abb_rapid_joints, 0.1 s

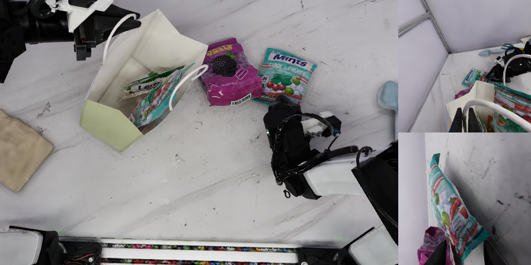R joints 32 99 24 39 33 101, 345 -185 28, 86 -8 -50, -51 -14 -85, 42. L joints -6 84 80 -31 63 50, 347 111 335, 26 -93 -26, -94 -17 -30, 4. Camera -2 -4 788, 35 1 -94, 3 -100 0
T_ROB_R: MoveAbsJ [32.1,98.9,23.9,39.1,33.0,100.8], vmax, fine, tool0;
T_ROB_R: g_MoveTo 41.7;
T_ROB_L: MoveAbsJ [-6.2,84.3,80.1,-30.8,63.4,50.4], vmax, fine, tool0;
T_ROB_L: g_MoveTo 4.3;

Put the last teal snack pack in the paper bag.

T_ROB_R: MoveAbsJ [28.8,102.1,28.2,39.4,28.2,97.1], vmax, fine, tool0;
T_ROB_R: g_MoveTo 36.7;
T_ROB_L: g_MoveTo 1.4;
